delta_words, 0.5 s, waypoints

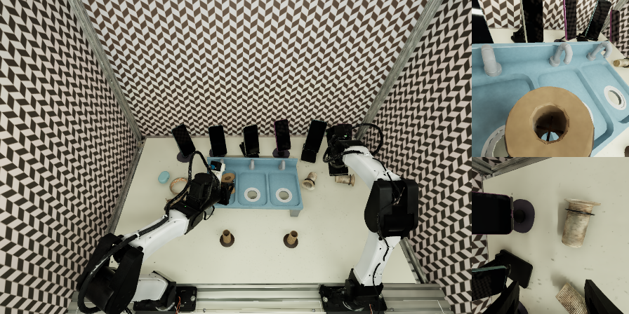R 413 770 577, 36 85 38, 1 40 -91, 61. L -34 736 463, 52 47 71, 85 -31 -42, 27. Camera 892, -1 78 63, 100 1 0

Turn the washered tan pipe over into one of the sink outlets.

R right 25 down 32 near 3 tipnear 15 cw 9 tipleft 5 open 1 L left 33 down 8 away 3 tipaway 16 cw 1 tipleft 9 close 18
